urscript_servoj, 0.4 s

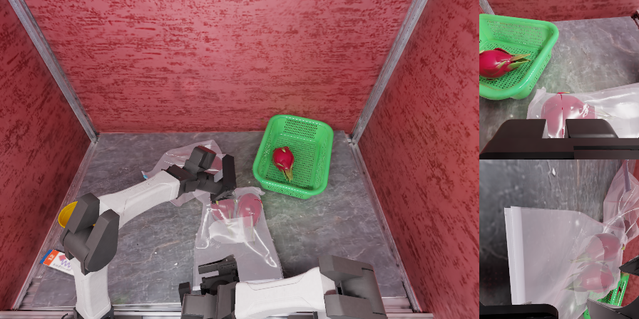R joints 88 92 53 -39 45 -19, 139 -53 78, 72 13 -69, 67 14 73, 73. L joints -35 113 86 -20 35 38, 362 -47 108, 12 -80 -59, -99 -8 -10, 0. Camera -119 -61 886, 64 -1 -77, 0 -100 1
servoj([1.5406, 1.6033, 0.9254, -0.6731, 0.7930, -0.3259]) # right
rq_move(2) # right
servoj([-0.6157, 1.9682, 1.5043, -0.3526, 0.6181, 0.6709]) # left
rq_move(255) # left

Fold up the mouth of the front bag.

servoj([1.6103, 1.6355, 0.9640, -0.7567, 0.8245, -0.2224]) # right
rq_move(4) # right
servoj([-0.6094, 1.9961, 1.4830, -0.3889, 0.5917, 0.6695]) # left
